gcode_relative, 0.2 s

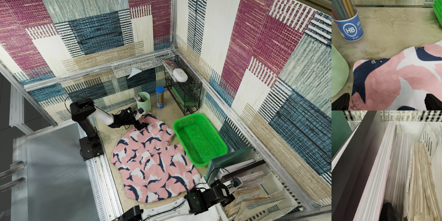R 570 -375 271, 89 -1 -46, -1 -100 0, 0. L 383 303 64, 87 4 -49, 4 -100 -1, 94. Camera 199 -425 1152, 27 54 -80, 90 -44 0

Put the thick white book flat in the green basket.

T1 G91 G1 X-20.8 Y1.7 Z-0.7 A-0.4 B-2.3 C0.0 S0.0
